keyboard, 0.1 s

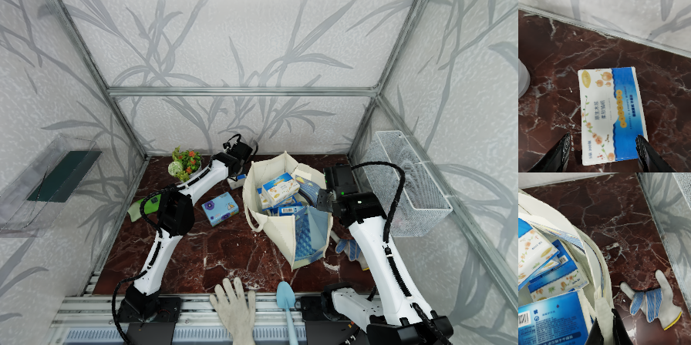R 238 608 398, 16 79 60, 97 -3 -23, 8. L -124 760 665, -18 76 62, 95 -3 32, 61. Camera 881, 0 76 65, 100 0 0

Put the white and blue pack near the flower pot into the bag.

R> x7 L> x1
